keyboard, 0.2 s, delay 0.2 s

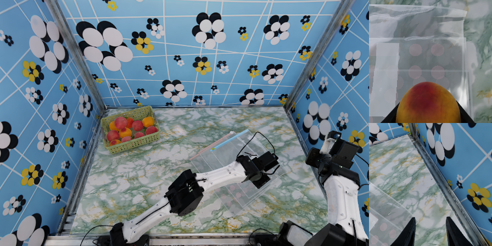R 532 695 398, 34 66 67, 89 0 -45, 39. L 325 836 379, 43 85 31, 55 2 -84, 60. Camera 884, -1 77 64, 100 1 0

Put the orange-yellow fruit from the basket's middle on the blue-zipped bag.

R> x1 L> w1 z19
